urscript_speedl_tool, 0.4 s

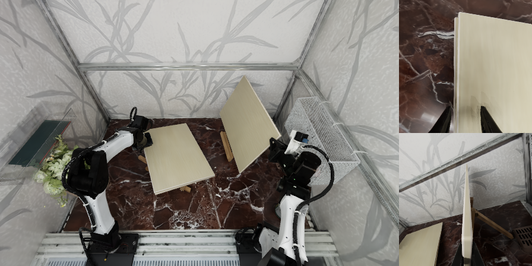R 300 576 439, -19 10 98, 91 40 13, 8. L -308 784 578, -13 88 45, 92 -6 38, 35. Camera 880, 0 77 64, 100 0 0

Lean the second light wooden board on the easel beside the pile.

speedl(in_tool([-0.035, -0.001, -0.007, -0.01, 0.04, 0.00]), a=5) # right
rq_move(255) # right
speedl(in_tool([-0.001, 0.000, -0.001, 0.00, 0.00, 0.00]), a=5) # left
rq_move(157) # left
